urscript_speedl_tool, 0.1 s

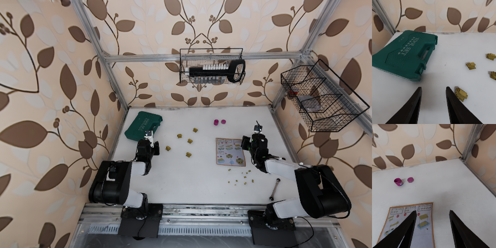R 340 764 504, 13 48 87, 98 7 -19, 61. L -225 797 507, 1 50 87, 100 0 -2, 46. Camera 881, -3 78 63, 100 4 0

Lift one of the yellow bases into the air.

speedl(in_tool([-0.019, -0.133, -0.034, 0.01, -0.61, 0.34]), a=5) # right
rq_move(92) # right
speedl(in_tool([-0.041, 0.060, 0.017, -0.55, 0.04, 0.28]), a=5) # left
rq_move(133) # left
